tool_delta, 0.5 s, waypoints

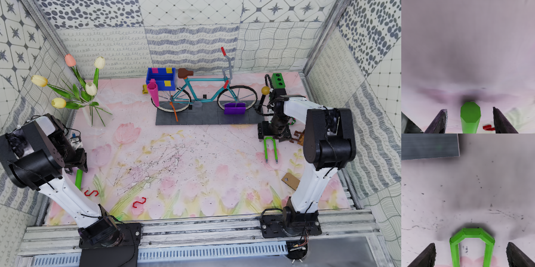R 285 836 471, 0 100 1, 100 0 -5, 73. L -483 836 333, 4 96 -26, 99 0 16, 47. Camera 858, -1 86 51, 100 1 0

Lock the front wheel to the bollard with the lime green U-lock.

R493501508500499500499 L499500508500500502501
